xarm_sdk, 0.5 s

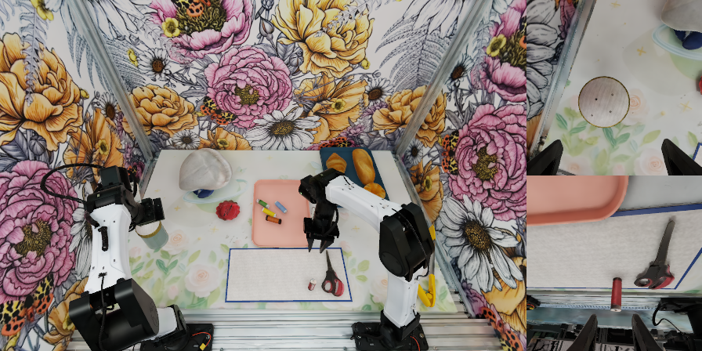R 226 -107 106, -40 12 -91, -13 -99 -7, 33. L 285 420 195, 38 13 -92, 34 -94 0, 92. Camera -131 53 886, 65 0 -76, 0 -100 -1
right.set_servo_cartesian([225.9, -107.5, 105.8, -175.6, 24.3, -5.6])
right.set_gripper_position(299)
left.set_servo_cartesian([285.5, 420.3, 194.5, 179.9, -23.5, 19.8])
left.set_gripper_position(840)

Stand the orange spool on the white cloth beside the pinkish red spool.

right.set_servo_cartesian([265.7, -88.7, 102.2, -168.1, 4.7, 14.3])
right.set_gripper_position(309)
left.set_servo_cartesian([285.7, 420.4, 194.6, 179.9, -23.6, 19.8])
left.set_gripper_position(850)
